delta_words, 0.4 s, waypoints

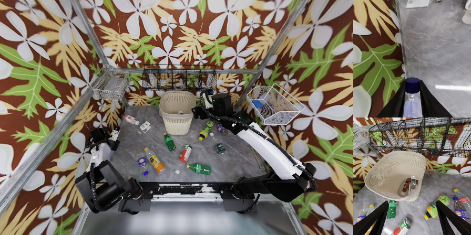R 138 449 426, -37 52 77, 93 15 34, 92. L -445 696 329, -29 82 49, 91 40 -14, 29. Camera 797, 0 78 63, 100 0 0

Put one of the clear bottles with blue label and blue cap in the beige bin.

R right 39 down 41 near 26 tipnear 6 ccw 2 tipright 4 open 4 L right 39 up 63 away 17 tipaway 3 ccw 1 tipright 4 close 29
